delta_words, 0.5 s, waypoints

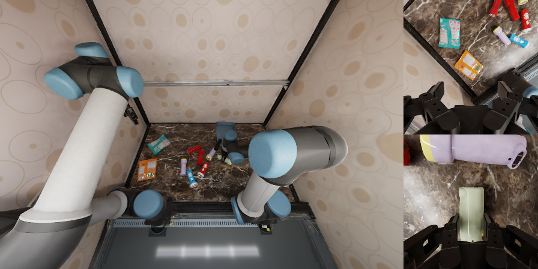R 176 857 472, 0 100 0, 47 0 88, 34. L -343 416 444, 0 100 0, 77 0 -64, 85. Camera 884, 0 77 64, 100 0 0

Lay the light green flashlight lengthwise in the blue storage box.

R up 30 tipaway 0 close 34 L right 0
